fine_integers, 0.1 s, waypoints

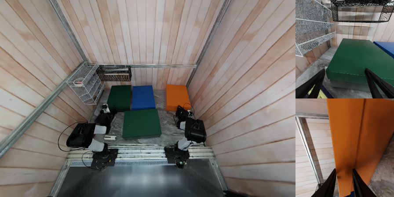R 397 -386 103, 96 -12 -24, -24 3 -97, 38. L 381 327 143, 98 17 -7, 17 -98 3, 91. Camera -118 -50 874, 64 -1 -77, -1 -100 0
39729,-38616,10328,-13096,14922,-11662,3807,38069,32661,14303,-22248,-2289,-20723,9080

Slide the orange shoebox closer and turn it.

33953,-39422,9950,-14712,12798,-9791,2746,38071,32661,14309,-22247,-2289,-20726,9080
